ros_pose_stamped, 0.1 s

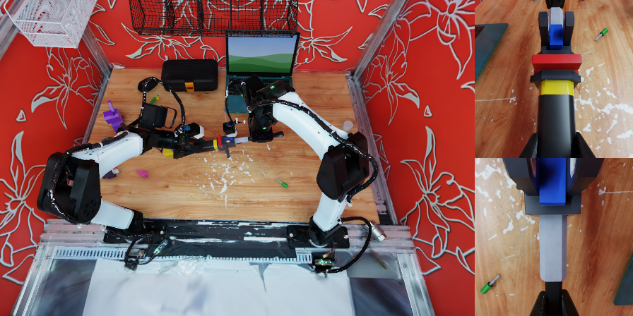R 297 -90 147, 11 12 -99, 99 11 12, 13. L 278 96 118, 16 -83 -54, -99 -11 -12, 33. Camera -154 -33 869, 46 0 -89, 2 -100 1
right_pose: {position: {x: 0.2967, y: -0.0905, z: 0.1475}, orientation: {x: 0.661, y: 0.747, z: 0.079, w: 0.002}}
right_gripper: {position: 0.0126}
left_pose: {position: {x: 0.2780, y: 0.0959, z: 0.1178}, orientation: {x: 0.635, y: -0.604, z: 0.391, w: 0.279}}
left_gripper: {position: 0.0330}

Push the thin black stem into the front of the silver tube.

right_pose: {position: {x: 0.2965, y: -0.0988, z: 0.1501}, orientation: {x: 0.662, y: 0.746, z: 0.066, w: 0.019}}
right_gripper: {position: 0.0058}
left_gripper: {position: 0.0207}
